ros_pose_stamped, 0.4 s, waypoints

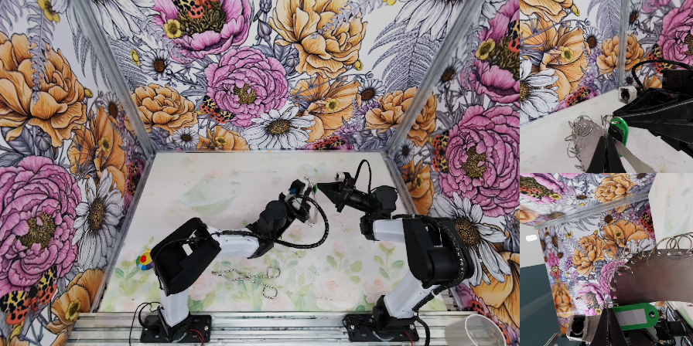R 359 -140 234, 38 92 10, -20 18 -96, 1. L 346 -98 225, 75 -66 2, -66 -75 1, 2. Camera -138 58 886, 65 0 -76, 0 -100 0
right_pose: {position: {x: 0.3589, y: -0.1398, z: 0.2338}, orientation: {x: -0.637, y: 0.212, z: -0.048, w: 0.740}}
right_gripper: {position: 0.0014}
left_pose: {position: {x: 0.3464, y: -0.0983, z: 0.2249}, orientation: {x: 0.657, y: -0.245, z: 0.667, w: 0.253}}
left_gripper: {position: 0.0017}

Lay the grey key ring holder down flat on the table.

right_pose: {position: {x: 0.3627, y: -0.1396, z: 0.2240}, orientation: {x: -0.630, y: 0.226, z: -0.049, w: 0.741}}
right_gripper: {position: 0.0000}
left_pose: {position: {x: 0.3503, y: -0.0977, z: 0.2193}, orientation: {x: 0.657, y: -0.237, z: 0.673, w: 0.244}}
left_gripper: {position: 0.0000}
